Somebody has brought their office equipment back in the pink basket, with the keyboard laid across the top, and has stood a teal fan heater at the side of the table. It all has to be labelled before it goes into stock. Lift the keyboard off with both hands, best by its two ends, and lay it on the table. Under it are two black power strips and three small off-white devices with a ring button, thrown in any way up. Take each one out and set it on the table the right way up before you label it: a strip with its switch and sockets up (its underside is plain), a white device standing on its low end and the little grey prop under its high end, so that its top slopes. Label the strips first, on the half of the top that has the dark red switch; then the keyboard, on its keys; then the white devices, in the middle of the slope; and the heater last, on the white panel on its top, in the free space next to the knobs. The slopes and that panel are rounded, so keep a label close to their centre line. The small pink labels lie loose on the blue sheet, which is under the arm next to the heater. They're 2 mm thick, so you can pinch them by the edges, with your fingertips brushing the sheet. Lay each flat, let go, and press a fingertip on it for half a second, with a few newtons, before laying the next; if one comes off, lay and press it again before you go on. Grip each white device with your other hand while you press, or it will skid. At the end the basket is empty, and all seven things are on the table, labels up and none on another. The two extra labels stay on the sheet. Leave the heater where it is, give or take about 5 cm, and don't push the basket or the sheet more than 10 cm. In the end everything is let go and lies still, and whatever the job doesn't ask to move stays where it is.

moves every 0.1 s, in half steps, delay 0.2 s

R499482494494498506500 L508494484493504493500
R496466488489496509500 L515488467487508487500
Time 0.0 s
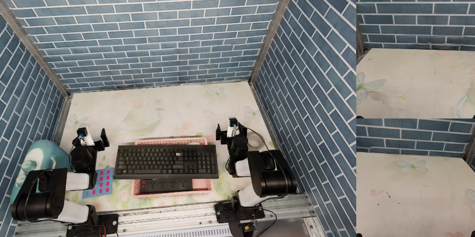C556 R559697374501519598599489501092 L397691362483513598599500517092

R495448485484496513500 L523482451482512481500
R494448484477496516500 L529490445476516475500
R492470476465494520500 L529516442465516472500
R492486466454492522500 L530532440458518472500
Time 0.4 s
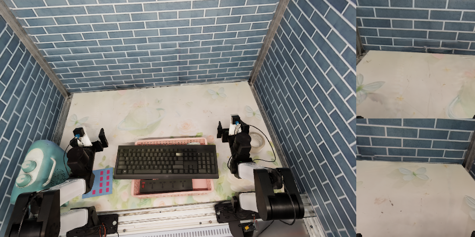C556 R559687373499517598600492502092 L399684357486513598599496514092

R488486453450492525500 L534526438458518470495
R483482446449490526500 L536512438459520468495
R477482432448490528494 L540502433460520466495
R477484422447490530494 L540502428458522465500
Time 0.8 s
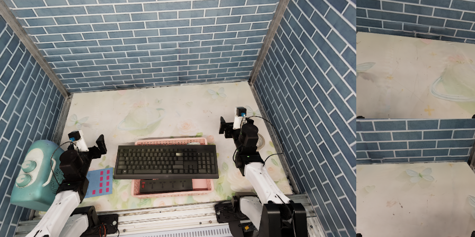C556 R558676370494528596600502506092 L403683348496527596599486508089

R479502431455492525500 L536510442464518471500
R477506422456492524500 L537508440465518472500
R473510413455492525500 L539504437467520471500
R476500417460492524500 L534492441473518472500
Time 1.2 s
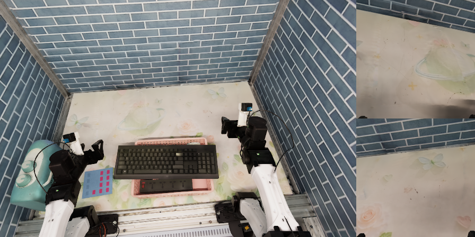C556 R555668362486542590599514509087 L406681340507540591596474504086

R474494409464492526500 L538478439477518473500
R471502402461492527500 L543478435475520472500
R471508406464492526500 L541480438477520473500
R468510403464490526495 L542478437477520473495
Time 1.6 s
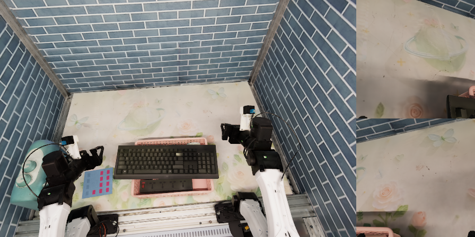C556 R552667351478554581596525509087 L409681332518551584593463503086

R467512397462490528495 L545478432475522472495
R467510404464490526500 L545476436479522474500
R465506400465490527500 L546476434479524474500
R464506402465490527500 L547480435479524474500
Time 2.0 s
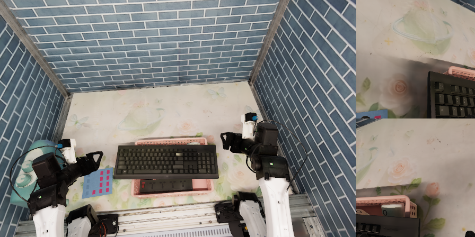C556 R549667338469562572593537507082 L413677324528557577588452503081

R466508403466490526500 L546480437480524475500
R470504425475490520500 L540482450487520480500
R472502434479490517500 L538482458490518482500
R472500441483490515500 L534482463494516484500
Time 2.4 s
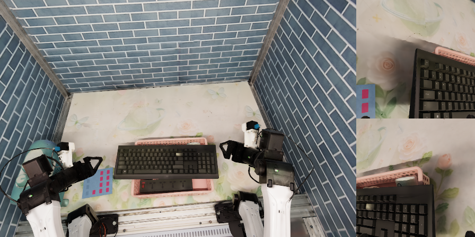C556 R546668327461568562588548503082 L416675316539561569582443504081

R475498443484490513500 L531478468495516485500
R476496449487490513500 L529478471497514486500
R479494455490492512500 L526478474498512489500
R479494460491492511500 L524478478499510490500
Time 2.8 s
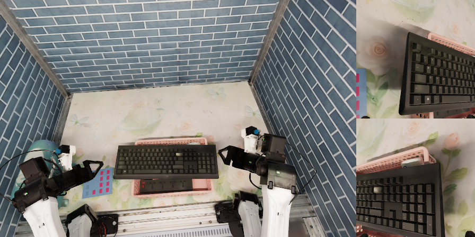C556 R544668321456571555585553500082 L418675312545563563579439504081

R478494461492492509500 L522478481501510491500
R479494462492492509500 L521478483502508489500
R481494463493492510500 L520480484500508488500
R485492468494494508500 L519478486502508489500
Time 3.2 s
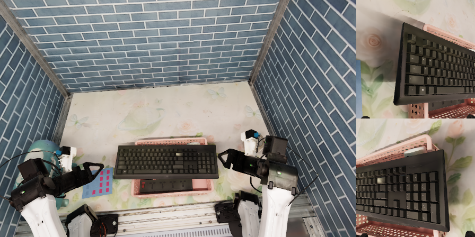C556 R543669317453572551583556499082 L420674309549563560577437504081

R483492475497494508500 L517478489503508492500
R483492479498492506500 L514480493504506493500
R485492483498494506500 L515480495506504494500
R487492484499494504500 L515482495506504494500
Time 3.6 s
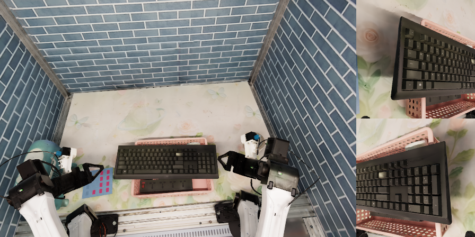C556 R543669314451572550582557498082 L420674308551564558576435504081

R488492485499496504500 L514480497506504494500
R491494489 L512484496506504494500
R493496493 L508488498
R496498495 L506494499
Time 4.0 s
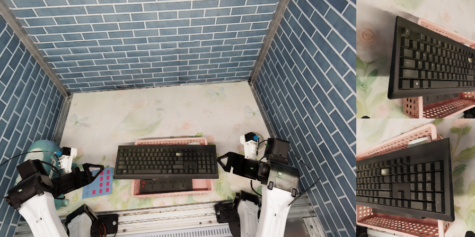C556 R542668313450571549581558499082 L421673308553562558575434502081

hold
hold
hold
hold
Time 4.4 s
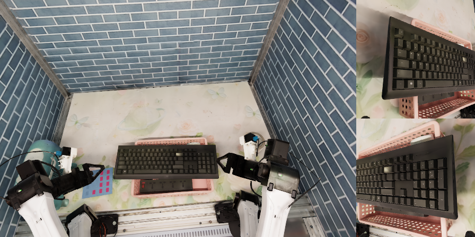C556 R541668312449571548581559500082 L422671307554560558574433500081

hold
R504522512498498511500 L502524518501498491500
R506544523496496521500 L505546537502496482500
R507554526493494524500 L505556544501494477500
R501564527492486531500 L501562556503490473500
R499562531498484532500 L499558567506488473500
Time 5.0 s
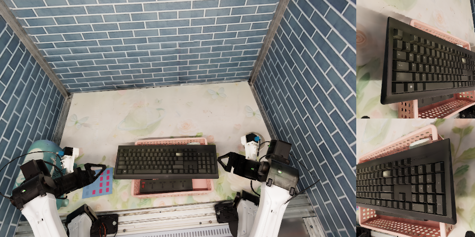C556 R542669314448569550579561498082 L423674309556558559573431499081

R500550526501488527500 L497544555507490478500
R502554533503488528500 L499540557507488478500
R503558535506488530500 L499538559510488478500
R501548527504492527500 L501534546508492481500
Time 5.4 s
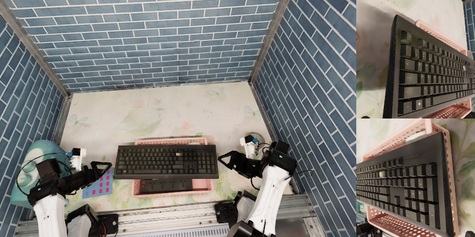C556 R543681319434562542567574496082 L425685315563550560562421501081

R498550528503494524500 L502534547508492481500
R494550532507494522500 L504532553510492481500
R483556529506494520500 L516542549505496484500
R474556526502496518500 L524538544502498489500
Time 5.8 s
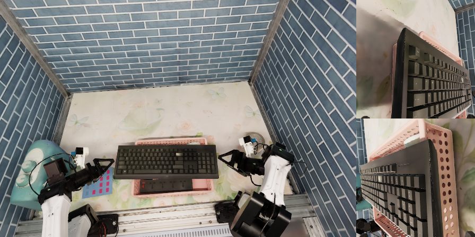C556 R544689323425553539557582496082 L426691321565543562554416501081

R479534517505498511500 L512514537507496497500
R476520515504502508500 L511508531506494502500
R472514510501504506500 L513510523504494505500
R465514503498502506500 L518516517499494504500
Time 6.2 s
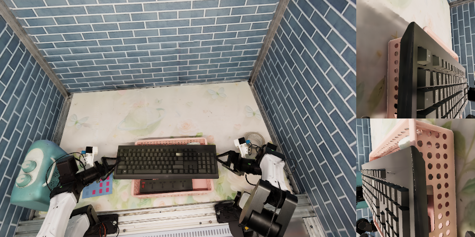C556 R541697326420547537551586499082 L431697325571538559547412501081

R477510502496504507500 L508520513498492503500
R483510503493506507500 L503520514498490503500
R483512501493504507500 L503518514498490503500
R476514496494502506500 L507520512498492503500
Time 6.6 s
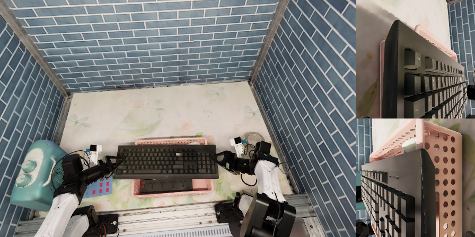C556 R537697327420546538551586502082 L435697326573538557547412499081

R478512497495502504500 L505520511498492503500
R479512498495502504500 L505520511498492503500
R484514499493504503500 L506520509498492503500
R488516500493504503500 L501518510498490503500
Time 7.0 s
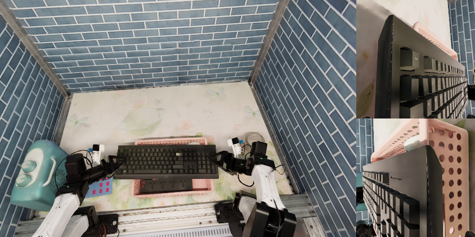C556 R534698327419545538549587501082 L438697326573538556547412499081

R496516499494504501500 L493518510498490503500
R500516500493504500500 L490516512498488503500
R499514497494502498500 L489516509499490504500
R501516496 L490514508499490504500
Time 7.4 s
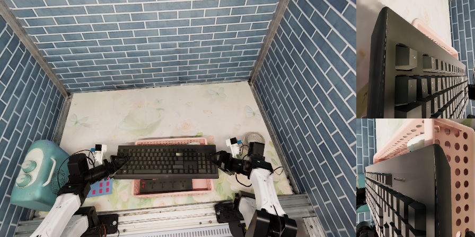C556 R532698327419544538548588501082 L440698326574539555547412499081

R501516496 L490514508501490503500
R501516496 L493512507501492503500
R499512497 L494506506
R499506497 L497500505
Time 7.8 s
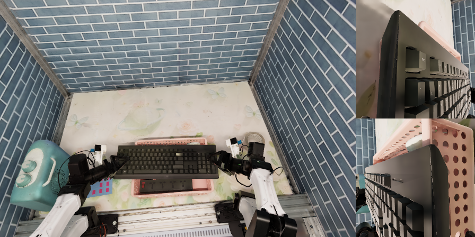C556 R532699327419544538548588499082 L439699327572540557548412501081

hold
hold
hold
hold
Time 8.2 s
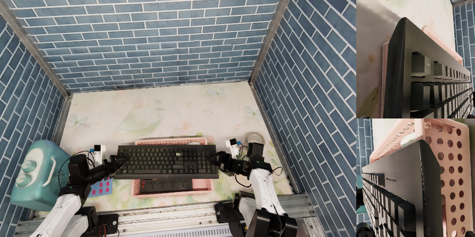C556 R532700327419546538549587498082 L438700328570540559549413501081

R500500500500500500460 L501502498498502499460
R500500500500500500460 L501500498498502499460
R500500500500500500460 L501500498500502500460
R500500500500500500475 L502498497500502500475
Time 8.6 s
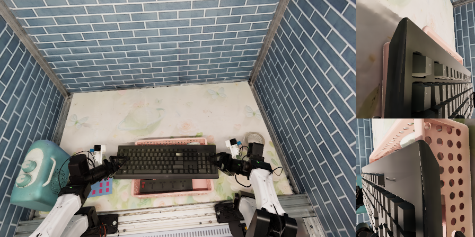C556 R532700327419546538549587498054 L438700328570540559549413502053

R501502498500500500483 L502500497500502500477
R503506499497500498485 L501500498501502503477
R503506499497500498485 L501500498502502501477
R503506499499500497485
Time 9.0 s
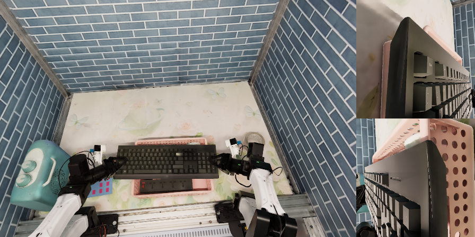C556 R532699327419544538547588499034 L438700328571540558548412503041

R502476504 L501472496501500503490
R503448507501496498490 L500446493501498503490
R502424511 L501420491503496502490
R502406518504494498490 L502402497508494503490
R496408538507494497490 L495402518509496504490
R491418554504494498490 L489412536508496503490
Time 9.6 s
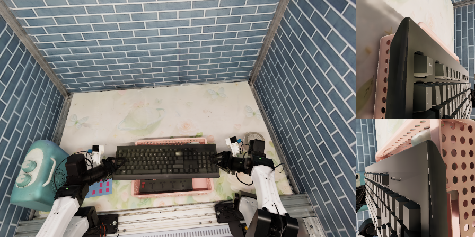C556 R532693327418545535547588497033 L438694325570542558547412507041

R484444576504496498490 L483436558509496504490
R480462588507496497490 L480452573512498503490
R477470597513496499490 L478458581517498504490
R476464606519496500490 L474454591523498505490
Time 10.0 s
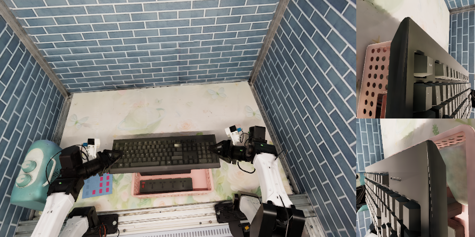C556 R531684334417547530548588495033 L437686329568544559546412512041

R475458615523496501490 L474446598529496507490
R473456617526496500490 L474444598529498507490
R473456617526496500490 L473446599529498507490
R472458616525496502490 L470448600529498507490
